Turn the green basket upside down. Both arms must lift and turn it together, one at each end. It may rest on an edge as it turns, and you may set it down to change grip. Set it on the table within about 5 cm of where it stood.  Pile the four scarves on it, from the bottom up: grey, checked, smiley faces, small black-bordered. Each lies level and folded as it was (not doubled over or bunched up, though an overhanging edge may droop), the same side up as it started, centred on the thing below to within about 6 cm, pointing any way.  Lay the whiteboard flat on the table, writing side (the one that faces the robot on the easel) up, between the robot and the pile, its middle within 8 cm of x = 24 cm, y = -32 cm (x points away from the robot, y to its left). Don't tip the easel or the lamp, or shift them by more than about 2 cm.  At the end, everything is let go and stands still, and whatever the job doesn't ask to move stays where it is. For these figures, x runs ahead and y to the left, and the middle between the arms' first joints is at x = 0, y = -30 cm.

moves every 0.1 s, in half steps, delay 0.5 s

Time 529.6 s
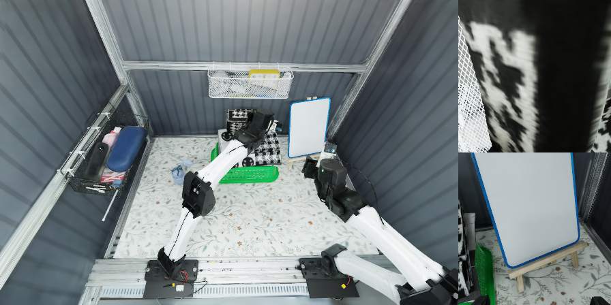C549 R591645371523527594597498477065 L529634424498527596492596473045

L514462516517506484500
L514462516517506484500
L514462516517506484500
L514462514517506484500
L512464512514506486500
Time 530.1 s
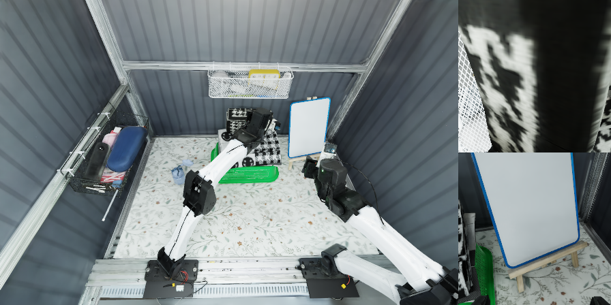C549 R591645371523527594597498477065 L528635427499525597491596475045

L509466509512504488500
L505470505510502489500
L504480503507502493500
L502490500
hold
hold
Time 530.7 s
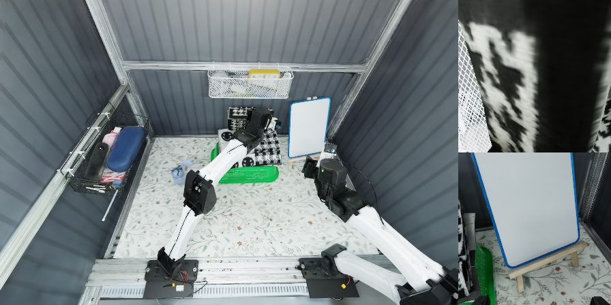C549 R591645371523527594597498477065 L530633428502522598495597478045

L498504498
L498504498
L498504498
L498504498
L498504498
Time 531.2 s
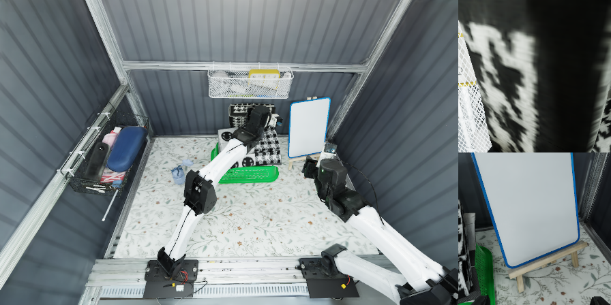C549 R591645371523527594597498477065 L530630429503518598498598482045

hold
L496496497
L496492497
L496490497
L496490497
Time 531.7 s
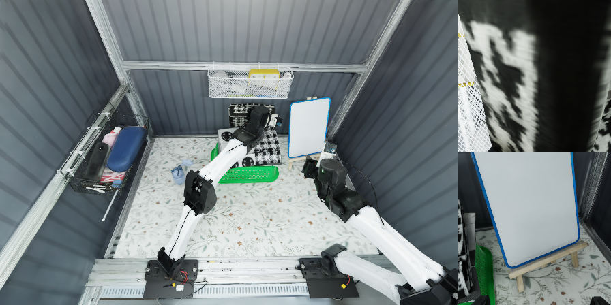C549 R591645371523527594597498477065 L530631429503519598497598481045

L496492497
L496490497
L496490497
L496490497
L496490497
L496490497
L498490498
L498490498
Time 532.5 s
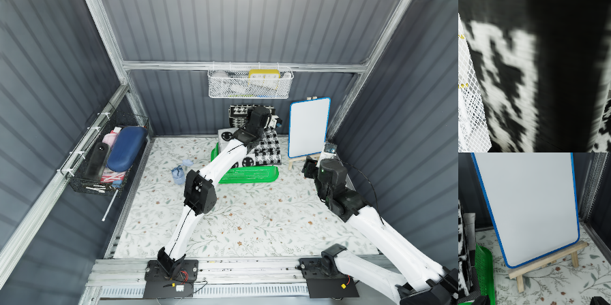C549 R591645371523527594597498477065 L530632429503519598497598481045

L498492498
L498492498
L498494498
L500496500
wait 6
L502504502
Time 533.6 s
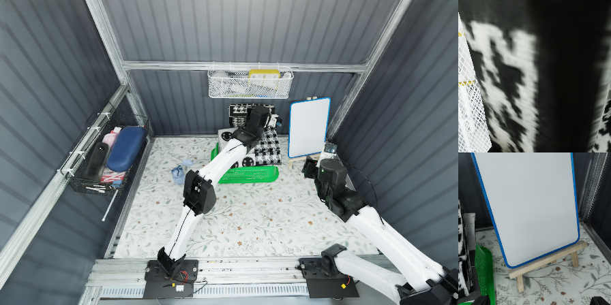C549 R591645371523527594597498477065 L530631429503519598497598481045

L502506502
L502510502
L502510502
L502510502
L502510502
L502510502
L502508502
L502508502
L502508502
L505512509500502500500
L507516517500506500500
L510524526500508500500
L513530534500508502500
L513532534500508502500
L513530530500508502500
L512526524500508502500
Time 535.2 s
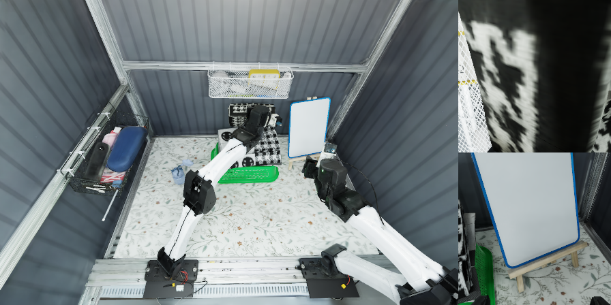C549 R591645371523527594597498477065 L530630429504518598498598482045

L511518522502506502500
L510512516
L511512510
L512516504500504502500
L512522502500502500500
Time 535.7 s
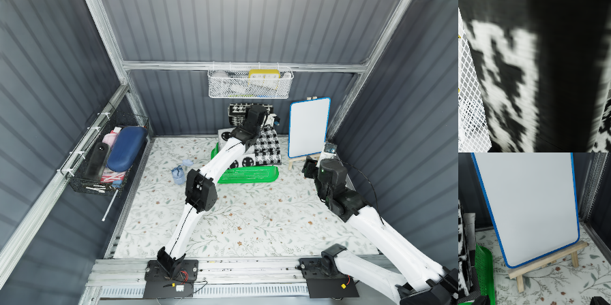C549 R591645371523527594597498477065 L530634434506519598498598481045

L511536498496502499500
L509548491492502501500
L503554466479500503500
L497542443471500504500
L491520420467498501500
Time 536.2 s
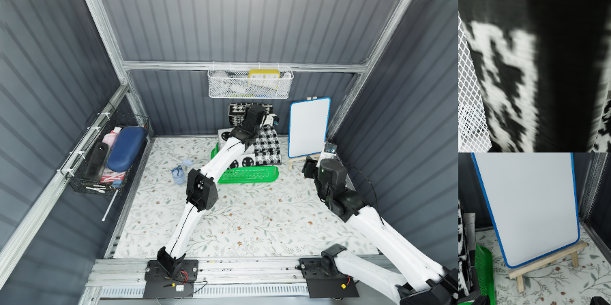C549 R591645371523527594597498477065 L530635436507519598498598481045

L493504404467498501500
L498508396464498500500
L499522403461498502500
L495530426469498505500
L492534436469498505500
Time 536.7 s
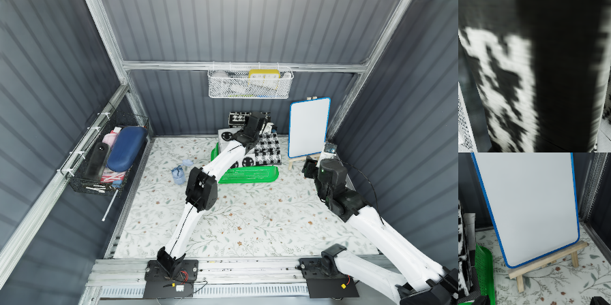C549 R591645371523527594597498477065 L529650434505532595495595469045

L491526442473500504500
L495518442473502502500
L500506451482502501500
L501500456484502501500
L504502460484502501500
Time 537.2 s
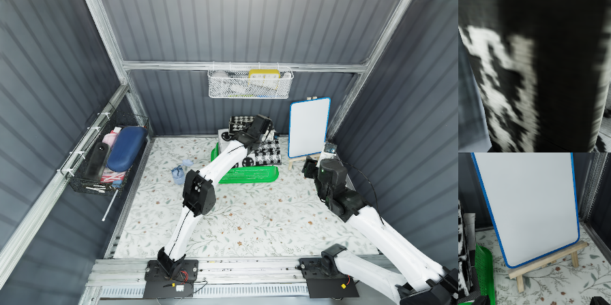C549 R591645371523527594597498477065 L530654420504551586495586449045

L504506462484504501500
L506518464483504503500
L508538465479504505500
L507536469481504505500
L510534473483504505500
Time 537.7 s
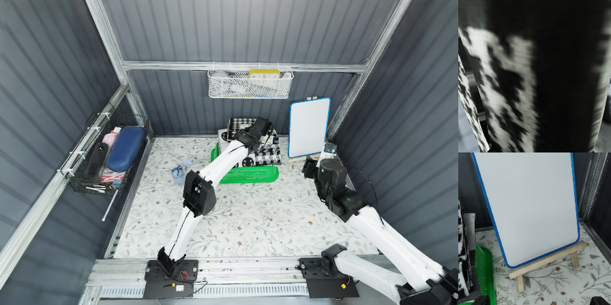C549 R591645371523527594597498477065 L528657414503560580495580440045

L514540478483504505500
L515542480485504506500
L515544482485504508500
L513544482487504508500
L513540484489504508500
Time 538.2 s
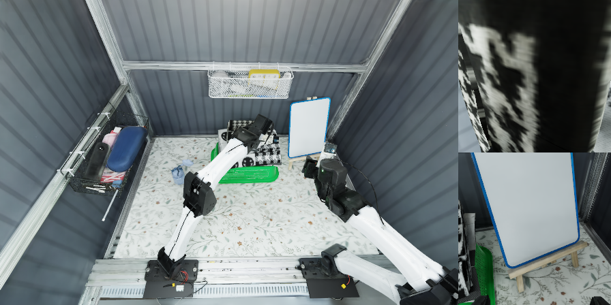C549 R591645371523527594597498477065 L528655411504563577497577437045

L511540483489504508500
L511538483489504508500
L510536485491504507500
L507528491493504505500
L503516496
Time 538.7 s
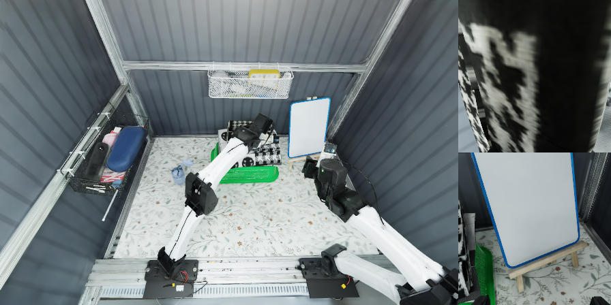C549 R591645371523527594597498477065 L528656411504565576498576435045

hold
hold
hold
hold
hold
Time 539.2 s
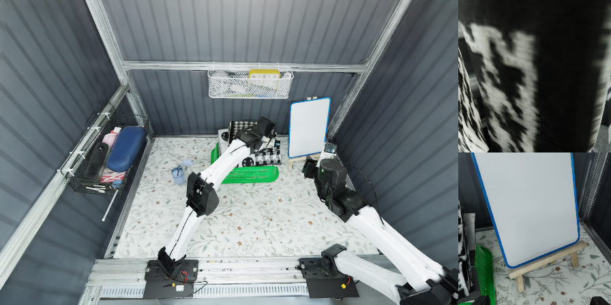C549 R591645371523527594597498477065 L530660409503569573494573432045

hold
hold
hold
hold
L500496500500502500540
L500496502498504502540
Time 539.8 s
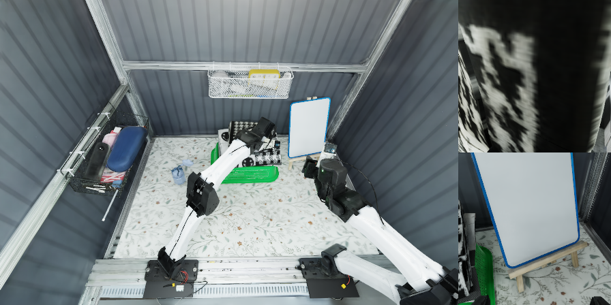C549 R591645371523527594597498477065 L530661409503569572493572431045

L499492504498504500526
L501490508500506500505
L500494510
L496496512500502500500
L494496499502498500500
L489500482502496500500
L485498457500496502500
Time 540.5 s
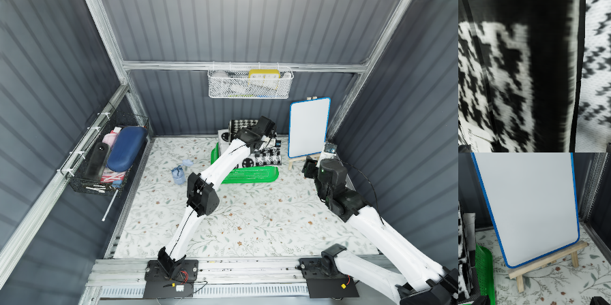C549 R591645371523527594597498477065 L531659409506568573493573432087

L478476436502496500500
L476466423500494502500
L480458420502494500500
L486428433507494495500
L486410437507492493500
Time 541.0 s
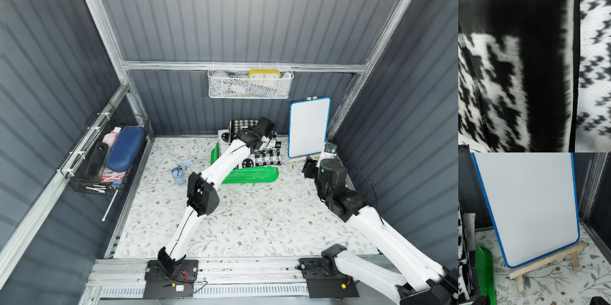C549 R591645371523527594597498477065 L531662409507569572491572431088

R495492530504506490505 L462418447508488487500
R491484557505512481505 L435434451507482483500
R489472581508516473500 L411452449505478481500
R492466564510512477500 L436456470509482481500
R491458557511510480500 L437462478509482481500
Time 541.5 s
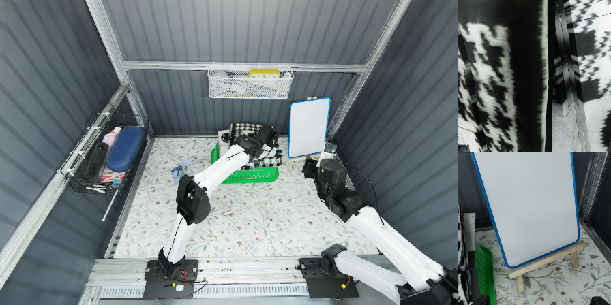C549 R591645371523527594597498477065 L530658394507572569489570429088

R491440555515510480500 L435474477507482483500
R482444574514512478500 L419484465503482484500
R482462562509510481500 L432476471503486484500
R480470560507508481500 L432470469505486483500
R478466561509508479500 L432474467503486482500
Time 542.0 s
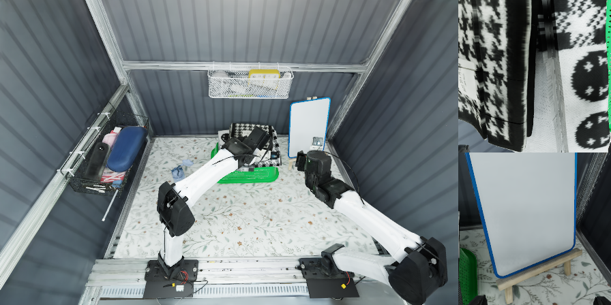C549 R589648382532527591595485472069 L521653384508571570497570429088

R472462573509508479500 L422486457501484484500
R474470559507506481500 L437484466500486486500
R474472559507506481500 L435484465503486484500
R472472562507508481500 L431488463501488484500
R468474574507510479500 L418494455498486486500
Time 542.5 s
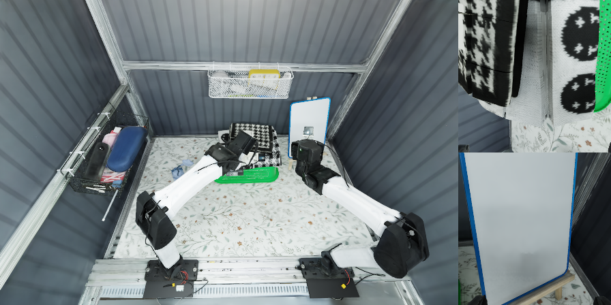C549 R587643395541519589590473465069 L506653377506572569507569428088

R472482558505508483500 L437486466500488488500
R473490556503506480500 L439486462500488488500
R470490560505508481500 L434496459498488488500
R464490575505508481500 L419506451496486487500
R470496560504508485500 L434498459498488489500
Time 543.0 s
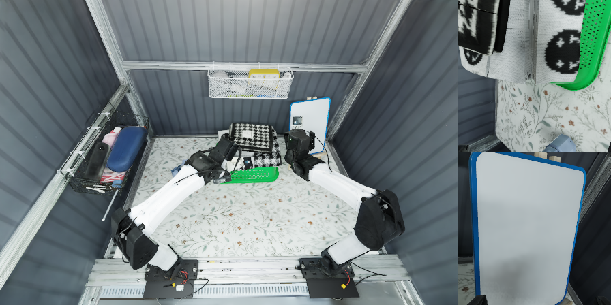C549 R583641409547512587584462460069 L492653369506573568517567428088

R479496531504504488500 L438496458498490488500
R487490508503502494500 L436500455496490487500
R488482502 L425506450494488489500
R488486502 L442502456495492491500
R486488502 L453500462497494493500
